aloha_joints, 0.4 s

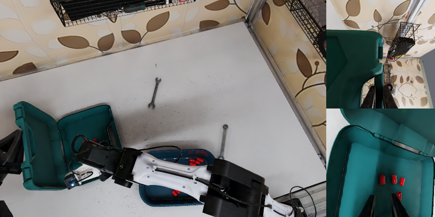R joints 56 133 98 -15 0 -52, 333 181 48, 36 53 -76, 85 15 51, 23. L joints 22 102 38 68 65 -97, 406 310 214, 73 -68 5, 0 7 100, 14. Camera 159 -4 768, 35 -10 -93, -29 -96 0
[0.391, 1.786, 0.665, 1.189, 1.126, -1.698, 0.15, 0.972, 2.319, 1.705, -0.267, 0.006, -0.909, 0.25]

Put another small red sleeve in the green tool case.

[0.391, 1.786, 0.665, 1.189, 1.126, -1.698, 0.00, 0.935, 1.898, 1.496, -0.666, -0.165, -1.014, 0.25]
